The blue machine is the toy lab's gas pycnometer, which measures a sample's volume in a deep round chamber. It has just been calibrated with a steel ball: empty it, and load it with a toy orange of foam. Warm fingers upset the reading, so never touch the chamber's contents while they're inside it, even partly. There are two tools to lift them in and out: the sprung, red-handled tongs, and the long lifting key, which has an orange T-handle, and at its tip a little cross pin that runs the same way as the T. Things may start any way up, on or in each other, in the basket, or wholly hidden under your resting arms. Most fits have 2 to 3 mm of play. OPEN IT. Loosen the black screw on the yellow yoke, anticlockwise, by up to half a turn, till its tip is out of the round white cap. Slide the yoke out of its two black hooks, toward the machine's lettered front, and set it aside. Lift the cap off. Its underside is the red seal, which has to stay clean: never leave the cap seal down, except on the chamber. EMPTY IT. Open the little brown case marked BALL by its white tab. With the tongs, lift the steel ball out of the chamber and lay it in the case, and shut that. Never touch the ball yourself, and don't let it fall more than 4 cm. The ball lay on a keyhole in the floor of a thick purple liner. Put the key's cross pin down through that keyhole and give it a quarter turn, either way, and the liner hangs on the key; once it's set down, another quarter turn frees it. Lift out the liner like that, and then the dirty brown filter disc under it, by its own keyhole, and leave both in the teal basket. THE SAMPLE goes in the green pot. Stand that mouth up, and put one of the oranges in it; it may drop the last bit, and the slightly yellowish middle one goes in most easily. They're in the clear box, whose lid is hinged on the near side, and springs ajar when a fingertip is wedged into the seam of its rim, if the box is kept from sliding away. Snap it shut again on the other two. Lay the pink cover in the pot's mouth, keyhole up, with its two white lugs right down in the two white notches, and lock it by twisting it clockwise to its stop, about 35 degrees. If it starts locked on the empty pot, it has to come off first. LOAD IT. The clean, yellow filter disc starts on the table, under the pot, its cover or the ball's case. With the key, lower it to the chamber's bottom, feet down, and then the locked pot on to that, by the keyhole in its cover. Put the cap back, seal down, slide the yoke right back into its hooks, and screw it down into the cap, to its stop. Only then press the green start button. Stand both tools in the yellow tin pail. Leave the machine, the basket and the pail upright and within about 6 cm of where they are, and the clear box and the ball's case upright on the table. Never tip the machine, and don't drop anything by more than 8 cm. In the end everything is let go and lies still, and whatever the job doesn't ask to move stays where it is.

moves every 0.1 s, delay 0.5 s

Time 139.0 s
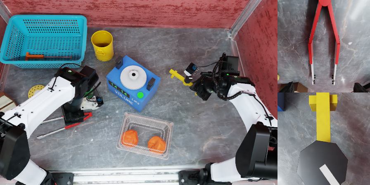C567 R569697342464586536561493579014 L442693308468594489533500406067

R491514490495498505490
R491513488494498505490
R491513488494498505490
R491513487494498505490
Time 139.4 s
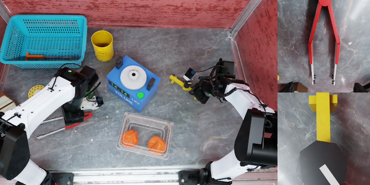C567 R570706342464587534561494579014 L442693308468594489533500406067

R491513487494498505531
R491513487493498505531
R492511488494498505525
R494509490495499503500
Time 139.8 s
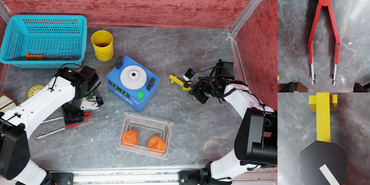C567 R570706343464587535561493579014 L442693308468594489533500406067

R496505491496499502500
R498503494
R500501497
R500496494497500500500
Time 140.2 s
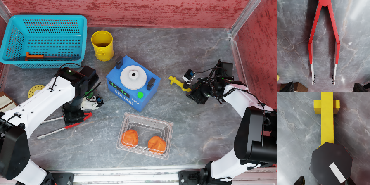C567 R569708342461586532560497580043 L442693308468594489533500406067

R500490490495500500500
R502476490496500500500
R504461493
R506454503504500499500
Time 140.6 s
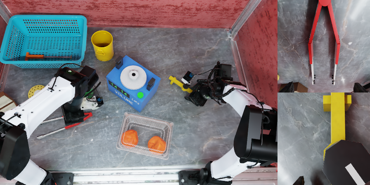C567 R568709340460587530560500580044 L442693308468594489533500406067

R507454510508501499500
R506468509507500499500
R504480506505500499500
R503486504504500499500
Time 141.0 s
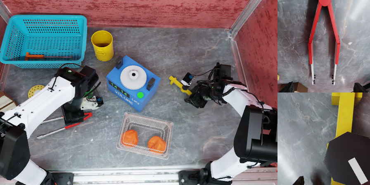C567 R568707335459588523559507580044 L442693308468594489533500406067

R503486506504501499500
R503485507505501499500
R503485507505501499500
R503486507505501499500
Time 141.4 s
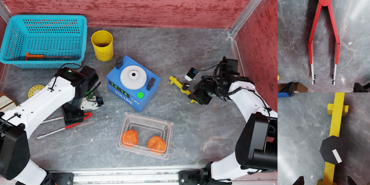C567 R569699337459587526559504580044 L442693308468594489533500406067

R503489506504501499500
R502495503
R501499501
hold
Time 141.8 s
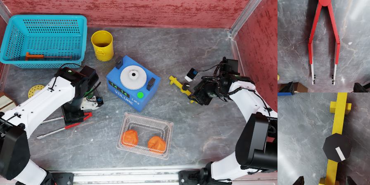C567 R569699337459587526559504580044 L442693308468594489533500406067

hold
R494496492493501500511
R488491483487502499511
R478476481483502498511
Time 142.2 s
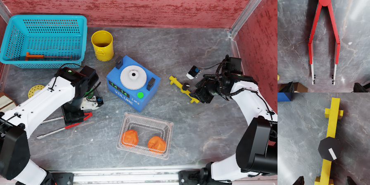C567 R569695338459587529560501580044 L442693308468594489533500406067

R470467479481503496506
R464459483485503495500
R463458484489504494500
R461461485492504494500
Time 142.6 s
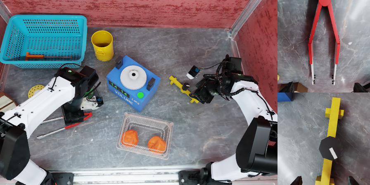C567 R568693337459588526560505580055 L442693308468594489533500406067

R459462487495505494500
R457464491498504495500
R456465494501504496500
R454468497503503497500
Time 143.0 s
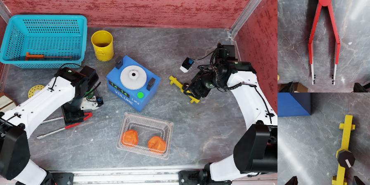C567 R557680337461590519560509580059 L442693308468594489533500406067

R452470500504503498500
R454482504503503499500
R457494510502504499500
R465508513500504498500
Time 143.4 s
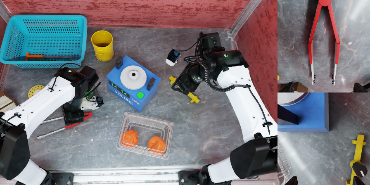C567 R541666334463591519559507580059 L442693308468594489533500406067

R469517517501505498500
R472517519502504499500
R474515520504504500500
R476514520504503500500
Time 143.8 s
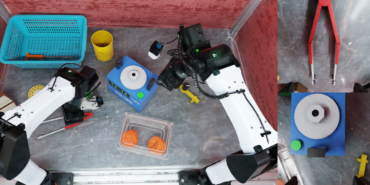C567 R525654333460588526557502582059 L442693308468594489533500406067

R479512518504503500500
R484510515503502500500
R486510514503502500500
R487511514503501499500
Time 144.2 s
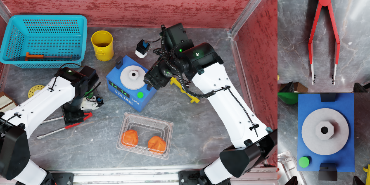C567 R517657336461588526559503581059 L442693308468594489533500406067

R486512513
R486514513
R486513513502501499500
R488512512
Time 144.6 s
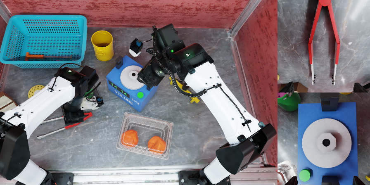C567 R513658338460587528560502580059 L442693308468594489533500406067

R490510511
R492509509
R493510508
R493510508
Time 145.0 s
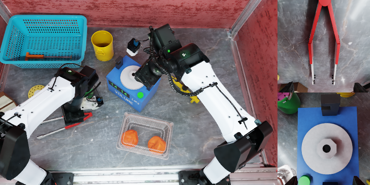C567 R510660339459587528559502580059 L442693308468594489533500406067

R493510508
R494509506
R497505505
R500500503
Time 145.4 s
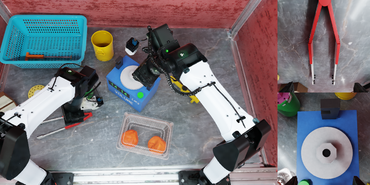C567 R509660340459586529560502580059 L442693308468594489533500406067

R500498501
hold
hold
hold
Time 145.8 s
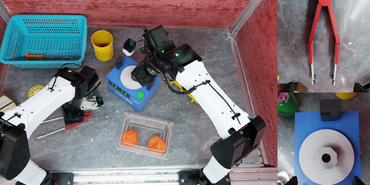C567 R507663342460587530560500580059 L442693308468594489533500406067

R498502502501500501500
R496505504502500502500
R494515506
R494527505
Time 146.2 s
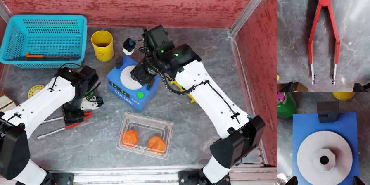C567 R507662342460587531560499580059 L442693308468594489533500406067

R493534503
R492536504498500499500
R492531504
R494527503
R498519501
R500512499
